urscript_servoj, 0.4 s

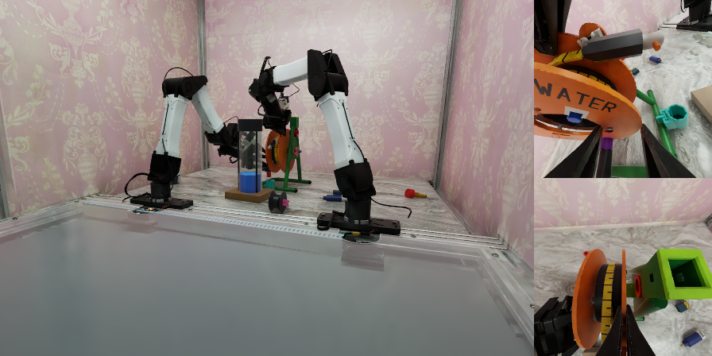R joints 54 113 109 -60 40 50, 359 8 220, 71 -11 -69, -11 -99 4, 5. L joints -12 106 51 15 67 72, 347 70 112, 9 -96 -26, -84 6 -54, 49. Camera -796 -343 273, 92 33 -19, 34 -94 0
servoj([0.9450, 1.9739, 1.9018, -1.0386, 0.6972, 0.8799]) # right
rq_move(242) # right
servoj([-0.2083, 1.8543, 0.8984, 0.2603, 1.1708, 1.2619]) # left
rq_move(122) # left

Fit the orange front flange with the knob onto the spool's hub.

servoj([0.9527, 1.9740, 1.9027, -1.0344, 0.6921, 0.8843]) # right
rq_move(255) # right
servoj([-0.2262, 1.8582, 0.8963, 0.2969, 1.1670, 1.2331]) # left
rq_move(238) # left
